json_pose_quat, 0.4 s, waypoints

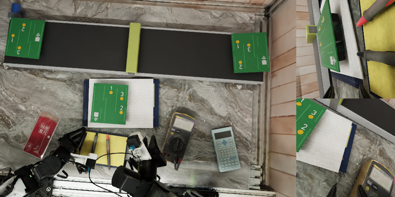R 209 -141 130, 78 0 -63, 29 -89 35, 26. L 214 103 52, 74 -48 -48, -47 16 -87, 30. Camera 252 -144 981, 11 2 -99, 7 -100 -1
{"right": {"position": [0.209, -0.141, 0.130], "rotation": [0.101, 0.878, 0.211, 0.417], "gripper": 0.026}, "left": {"position": [0.214, 0.103, 0.052], "rotation": [0.216, -0.456, 0.729, -0.462], "gripper": 0.030}}

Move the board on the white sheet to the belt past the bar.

{"right": {"position": [0.209, -0.145, 0.127], "rotation": [0.100, 0.877, 0.212, 0.419], "gripper": 0.027}, "left": {"position": [0.220, 0.093, 0.072], "rotation": [0.214, -0.453, 0.706, -0.500], "gripper": 0.032}}
